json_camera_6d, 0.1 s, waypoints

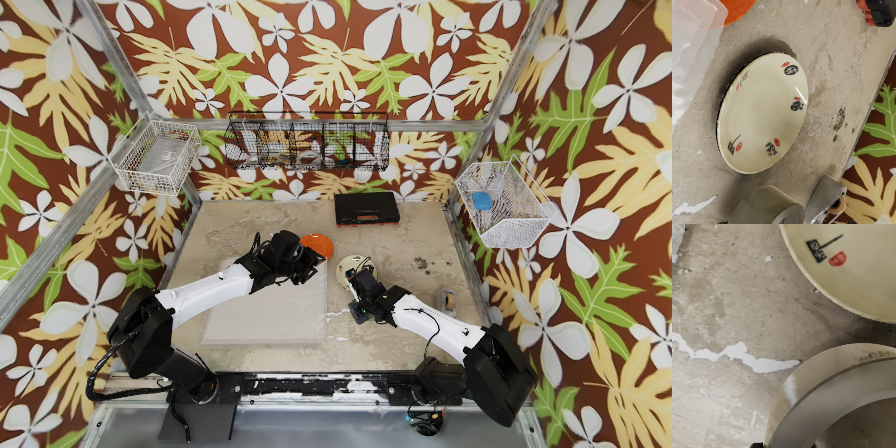R 75 262 855, -21 31 93, 87 -38 32, 17. L -56 128 849, 61 8 79, 54 -77 -34, 46. Camera 906, 0 -63 -78
{"right": {"position": [0.075, 0.262, 0.855], "rotation": [-0.449, -0.873, 0.188, 0.870, -0.379, 0.317], "gripper": 0.017}, "left": {"position": [-0.056, 0.128, 0.849], "rotation": [-0.578, -0.629, 0.519, 0.538, -0.773, -0.337], "gripper": 0.046}}

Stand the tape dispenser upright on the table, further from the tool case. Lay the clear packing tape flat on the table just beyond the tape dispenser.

{"right": {"position": [0.138, 0.191, 0.884], "rotation": [-0.226, -0.944, 0.240, 0.968, -0.191, 0.162], "gripper": 0.000}, "left": {"position": [-0.055, 0.129, 0.849], "rotation": [-0.572, -0.630, 0.525, 0.540, -0.771, -0.337], "gripper": 0.046}}
